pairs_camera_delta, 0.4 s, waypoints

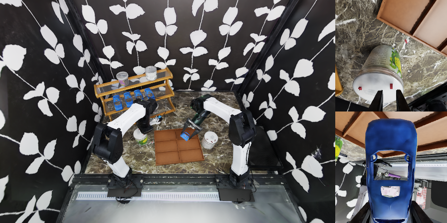R 110 137 800, -58 80 15, 77 60 -21, 50. L -144 126 842, -14 62 77, 54 70 -47, 17. Camera 873, 1 -61 -79

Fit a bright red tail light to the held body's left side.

R: position x=+0 y=+0 z=+0 grip=-42 | L: position x=-2 y=+13 z=+11 rotation rx=-4.0 ry=-1.5 rz=+1.1 grip=-1
